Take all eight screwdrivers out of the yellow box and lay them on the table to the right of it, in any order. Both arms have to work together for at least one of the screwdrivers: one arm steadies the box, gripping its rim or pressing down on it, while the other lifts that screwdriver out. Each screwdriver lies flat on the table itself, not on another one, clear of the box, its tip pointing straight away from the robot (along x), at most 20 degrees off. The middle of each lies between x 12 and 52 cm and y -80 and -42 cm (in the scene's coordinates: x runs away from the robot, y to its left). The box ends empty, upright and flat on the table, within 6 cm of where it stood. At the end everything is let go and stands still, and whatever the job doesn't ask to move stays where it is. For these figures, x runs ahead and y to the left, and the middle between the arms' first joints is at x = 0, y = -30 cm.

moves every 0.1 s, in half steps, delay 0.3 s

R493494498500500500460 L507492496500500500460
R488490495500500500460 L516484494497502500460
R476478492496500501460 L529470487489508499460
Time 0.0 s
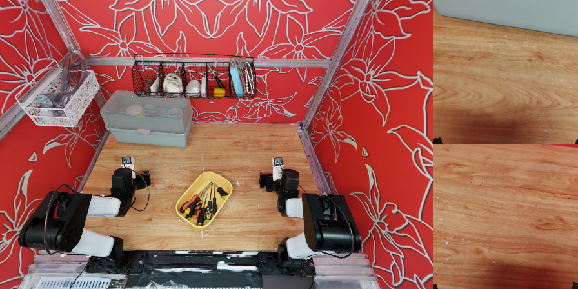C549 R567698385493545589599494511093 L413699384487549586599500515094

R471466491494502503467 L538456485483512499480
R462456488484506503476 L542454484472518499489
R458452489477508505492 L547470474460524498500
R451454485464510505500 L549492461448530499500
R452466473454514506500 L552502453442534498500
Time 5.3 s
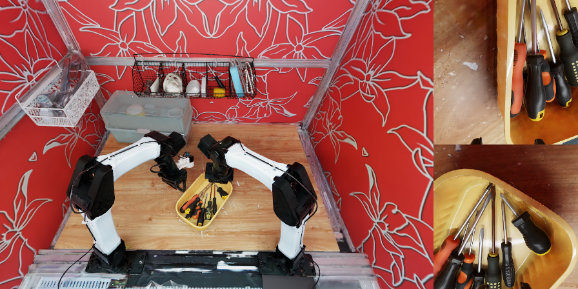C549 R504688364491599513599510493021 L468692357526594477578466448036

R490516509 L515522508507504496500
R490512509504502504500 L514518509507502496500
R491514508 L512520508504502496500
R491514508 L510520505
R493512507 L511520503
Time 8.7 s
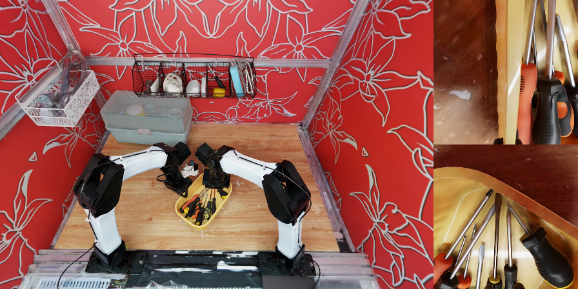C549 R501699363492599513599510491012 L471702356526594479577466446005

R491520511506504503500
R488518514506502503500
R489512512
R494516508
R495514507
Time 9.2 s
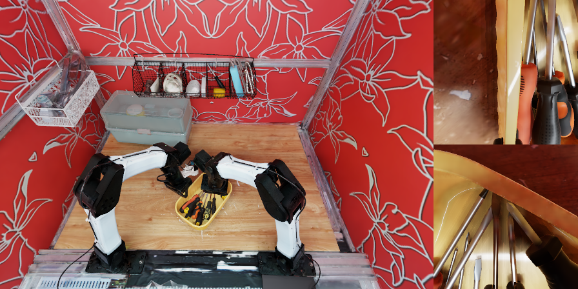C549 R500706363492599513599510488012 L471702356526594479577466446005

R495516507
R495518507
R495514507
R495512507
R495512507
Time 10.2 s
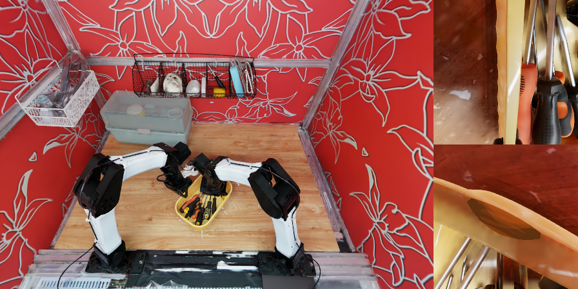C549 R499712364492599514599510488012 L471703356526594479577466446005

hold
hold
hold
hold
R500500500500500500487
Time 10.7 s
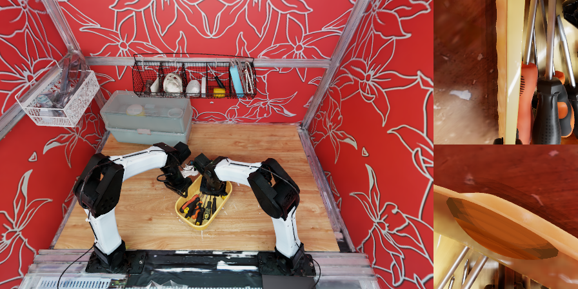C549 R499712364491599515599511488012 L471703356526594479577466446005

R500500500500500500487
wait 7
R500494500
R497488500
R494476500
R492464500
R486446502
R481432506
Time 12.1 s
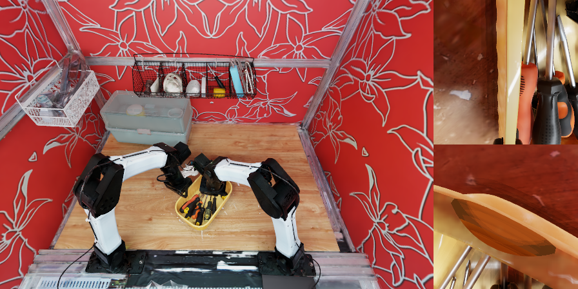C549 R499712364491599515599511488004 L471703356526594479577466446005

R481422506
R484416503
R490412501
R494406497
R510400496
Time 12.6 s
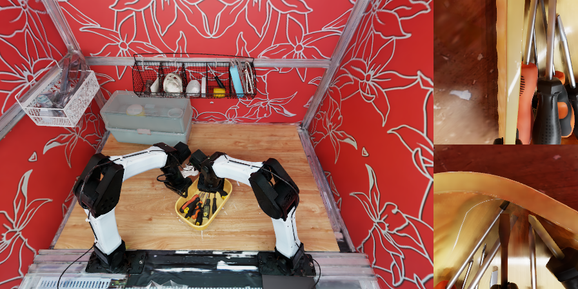C549 R496706365492599514599509488004 L471703356526594479577466446005

R526396496
R547400495503502506497
R562406497503500506497
R579426501503500506497
R589446497
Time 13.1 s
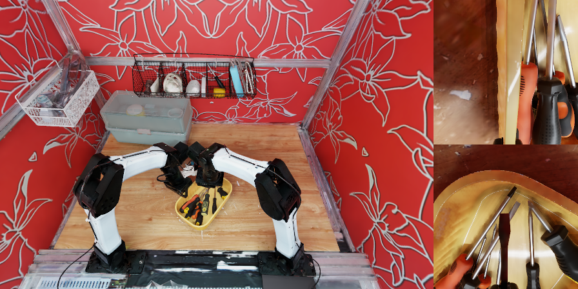C549 R497695364493599513599508488004 L471703356526594479577466446005

R567466491500494503497
R567478488500492503497
R568482492501490504497
R578482494501490504497
R582478501505492506497
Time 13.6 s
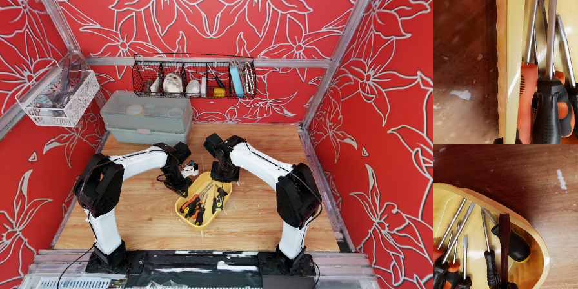C549 R512687365495599514599507486004 L471703356526594479577466446005

R579478501505490506497
R579482498505488506497
R557480500505488506497
R557482500505488506497
R559482500505488506497
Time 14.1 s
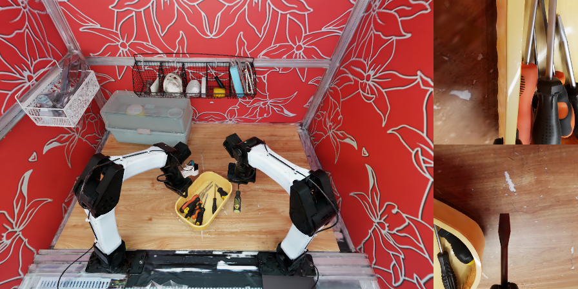C549 R529688364497599511599504487004 L471703356526594479577466446005

R577486498505488506497
R559484500505490506497
R557484500507488505497
R559484500507486505497
R577486498507488505497
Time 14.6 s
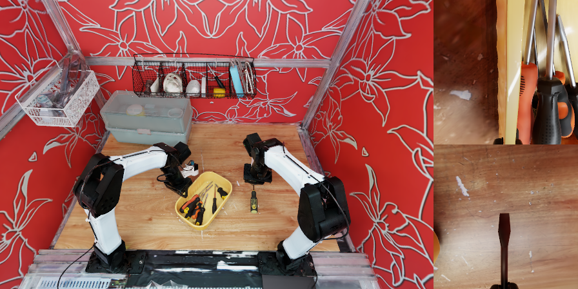C549 R546688363499599511599503488004 L471703356526594479577466446005

R561484499507490505497
R557484500507486505497
R559486500507486505497
R575488500507486502497
R559488500508488503497
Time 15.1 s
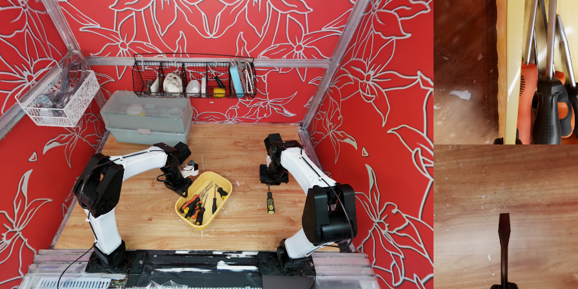C549 R559689363499599510599502490004 L471703356526594479577466446005

R557488500510486502497
R561490502510486502497
R572492502508488500497
R576502504508488500497
R572516505507484502497
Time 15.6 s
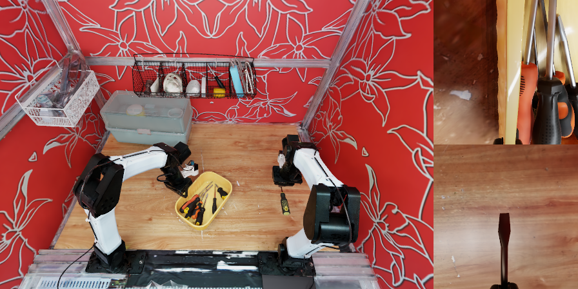C549 R573690362500600509600501493004 L471703356526594479577466446005

R551518505506486503497
R544536506506486503497
R538546509507486502497
R528536510508490503497
R525540513508492503497
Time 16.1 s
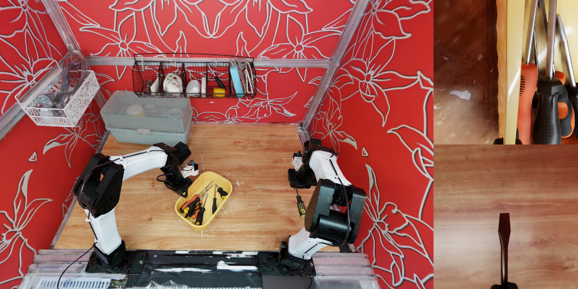C549 R589694361501600509600499496004 L471703356526594479577466446005

R516538518510492502497
R515542516510494502497
R509528513508496503497
R506520516511498503497
R505516517511498503497
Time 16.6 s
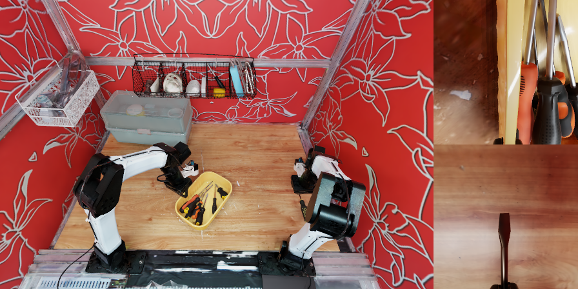C549 R593704361501600509600499499004 L471703356526594479577466446005

R501520513508498503497
R501520510507498505497
R501514510507498505497
R501510510507498505497
R501510510507498505497
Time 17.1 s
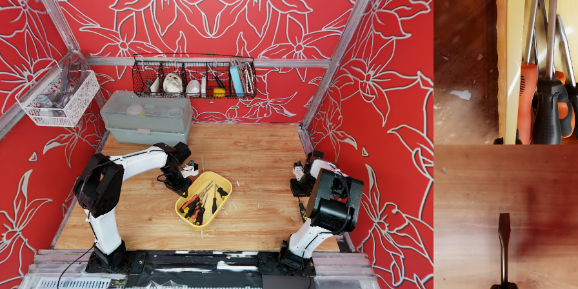C549 R594710361502600509600498500004 L471703356526594479577466445005

R498512507507498505497
R498510507505500506497
R498504507505500506497
R500498508507500505497
R498496507507500505497
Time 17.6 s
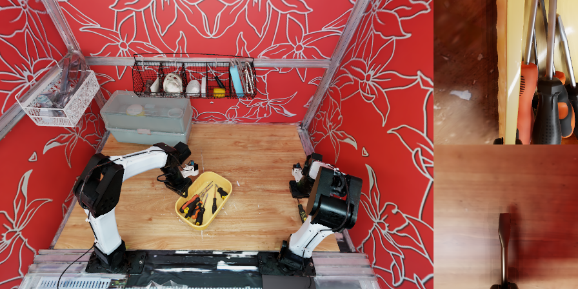C549 R595714361502599510600498500004 L471703356526594479577466445005

R497496506505500506497
R497494506505500506497
R497494506504500504497
R497496506
R498496504
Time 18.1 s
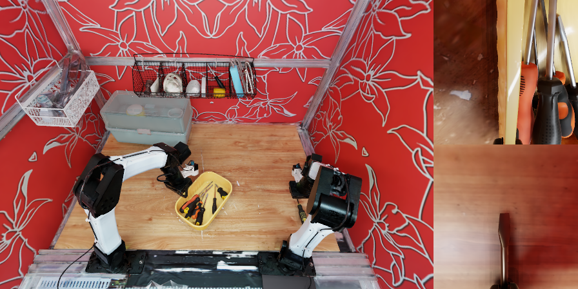C549 R595714362501599511600499500004 L471703356526594479577467445005

R500496503
R500496503
R501496501
R501496501
R501496501
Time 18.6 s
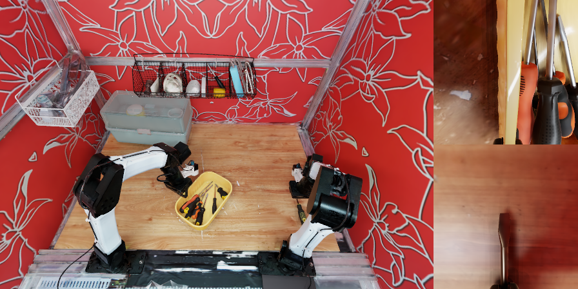C549 R594714362499599512600501500004 L471703356526594479577467445005

R501496501
R501496501
R501496501
R501496501
R501496501
hold
R501502501
R501508501
R501510501
R500514500
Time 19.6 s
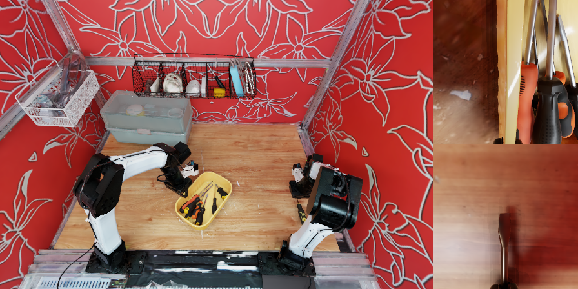C549 R594714362500599513600500500004 L471703356526594479577467445005

R500518497
R497522494
R499526493
R499526493
R499524493
R500500500500500500497
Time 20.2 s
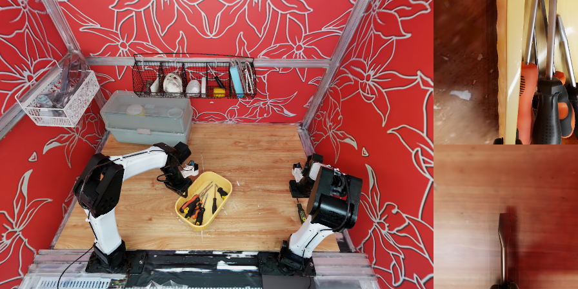C549 R595714363500599515600500500004 L471703356526594479577467445005

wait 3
R500500500500500500529 L499498499499500499531
R500500500500500500529 L499498499499500499531
R500502500500500500520 L500498500500500500522
L501494504
L500494506
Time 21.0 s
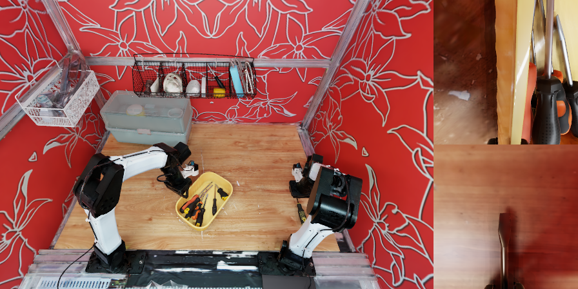C549 R595714363500599515600500500022 L471703356526594478577466446024

L500494506
R500484500 L497482508
R500468500 L494468511
R500440500 L488448516
R500420503 L484434518
R493404501 L472422517
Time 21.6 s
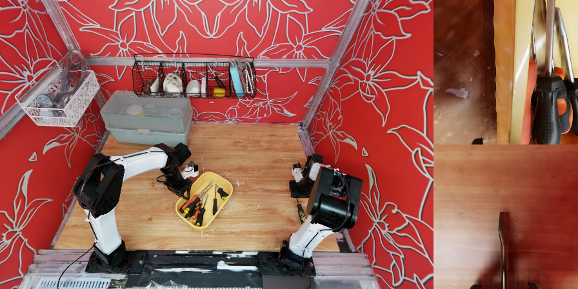C549 R595714363500599515600500500032 L471703355526594478576466445035

R482400492 L465416515
R464410484493502501500 L454424509
R447422480490502501500 L446436506
R428440477489502499500 L429456499
R420452478489506499500 L421468499
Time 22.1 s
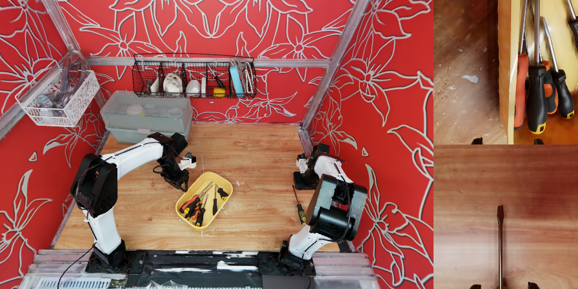C549 R595695366502598519600498500032 L468690360527594479576466445035

R443470479490508498500 L439476498
R443478484493510498500 L439484498
R437484487494512497500 L435488497
R428486489496510496500 L431492498
R421486490496510496500 L427494496
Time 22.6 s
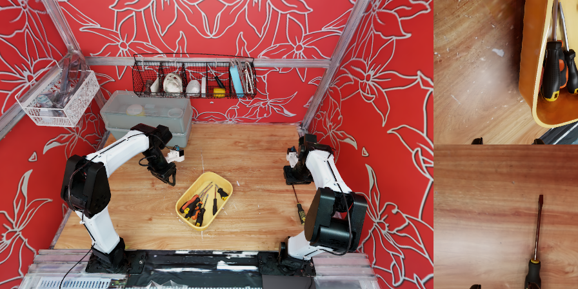C549 R581687363501599516600498504032 L457685362528594478577465447035

R423490489497512494500 L435496494
R421490490497514494500 L438496491500506503500
R444490494500514494500 L454496491
R446488497500516494500 L457496491
R439490498500514492500 L461494490
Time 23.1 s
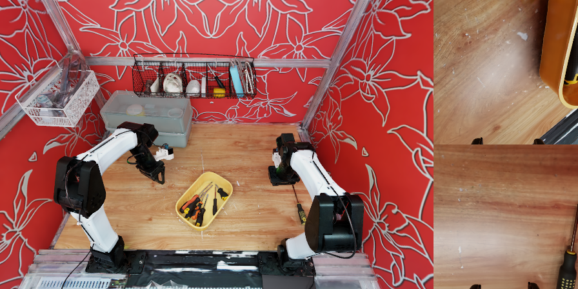C549 R563686361503599513600497505032 L445685363529593479577464446035

R424490499500512492500 L458494489
R439496498499512493500 L464496490
R445500499496514493500 L469496490
R441500497498514491500 L474496489
R425498498498512491500 L474494489
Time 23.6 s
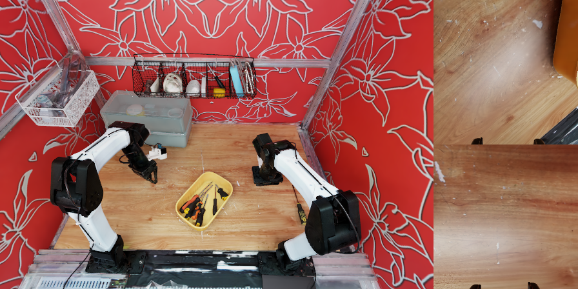C549 R548683360504599515600495505032 L438684364529593479576464445035

R439500498498510491500 L476494489
R443500500498514491500 L482494489
R441502497498514489500 L488496489
R427500496498512489500 L491496490
R442502496499508490500 L491496490
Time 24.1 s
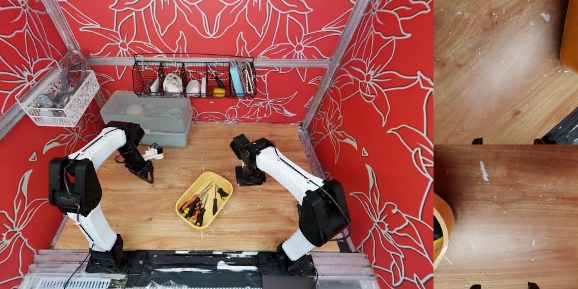C549 R535683359505599514600494503032 L435684364529593479575464445035

R446502497499510490500 L491496490
R444502494499510487500 L492496491
R442502498499510487500 L493496493
R432504494499508490500 L496498496
R439506493498510489500
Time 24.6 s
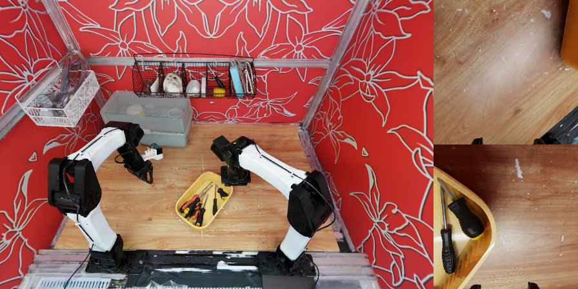C549 R520682359507599513600493500032 L435684363528594478575465444035

R461506495501510489500
R468518494501508489500
R475528493499508487500
R482524498499506487500
R484532501501504489500
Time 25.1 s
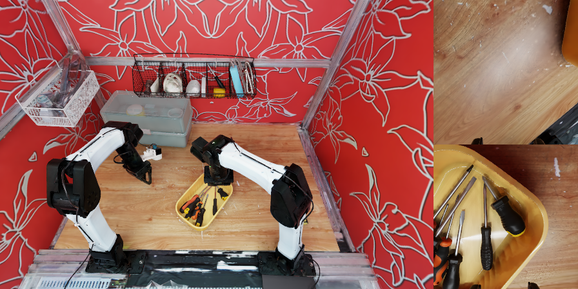C549 R507682358508599513600492499032 L434684363527594478576465445035

R494536500502504490500
R494538500503504492500
R496544498500502492500
R499542499500502492500
R500540500500502492500
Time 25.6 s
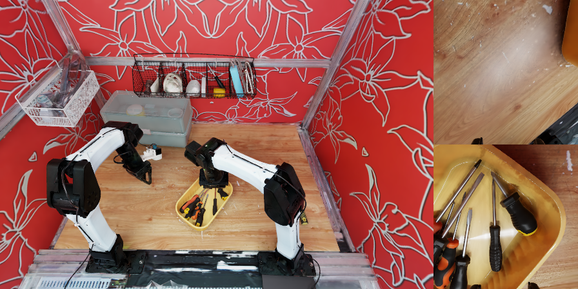C549 R504685357509599512600491498032 L434684363527594478576465445035

R501540499500502492500
R501540499500502492500
R500540497500502492500
R500534497499502490500
R501528499499502490500
